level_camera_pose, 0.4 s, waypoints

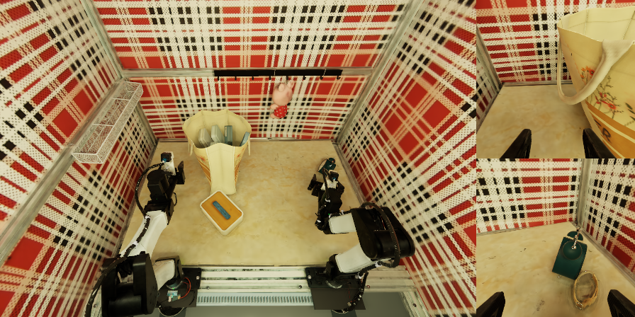R 401 758 496, 31 15 94, 95 -1 -31, 89. L -268 651 506, 1 19 98, 100 3 -2, 43. Camera 886, 0 77 63, 100 1 0
R600690374531515594595499469089 L433663376501519598600503498043

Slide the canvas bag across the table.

L446645377545551573585498448042
